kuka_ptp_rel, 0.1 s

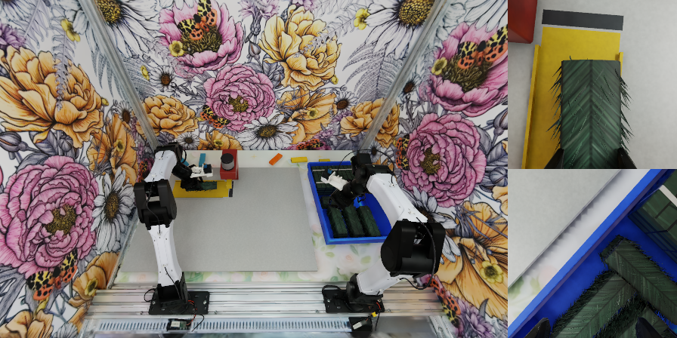R joints -4 92 78 -63 -15 -47, 333 -286 147, 24 23 -94, 70 -72 0, 62. L joints 9 131 116 -75 28 93, 450 286 89, 6 -47 -88, -100 -9 -2, 38. Camera -134 51 885, 65 -1 -76, -1 -100 0

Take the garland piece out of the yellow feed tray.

R: GRIP(62.4)
L: PTP_REL {A1 -0.83, A2 -4.99, A3 -8.33, A4 3.14, A5 0.07, A6 -1.62}
L: GRIP(27.4)
